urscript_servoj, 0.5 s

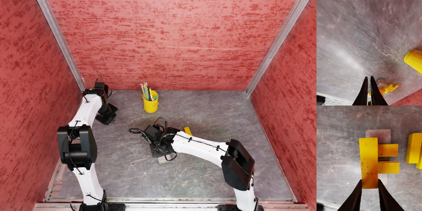R joints 58 117 93 -53 9 40, 260 54 84, 27 10 -96, 29 -96 -1, 29. L joints 3 112 98 -68 7 -53, 404 306 129, 13 -11 -99, 82 -55 17, 4. Camera -103 68 888, 63 -1 -78, 1 -100 1
servoj([1.0102, 2.0408, 1.6203, -0.9185, 0.1628, 0.7022]) # right
rq_move(172) # right
servoj([0.0566, 1.9595, 1.7094, -1.1839, 0.1217, -0.9333]) # left
rq_move(242) # left

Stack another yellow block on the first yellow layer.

servoj([1.0284, 2.0607, 1.5978, -0.8890, 0.1918, 0.7222]) # right
rq_move(203) # right
rq_move(245) # left
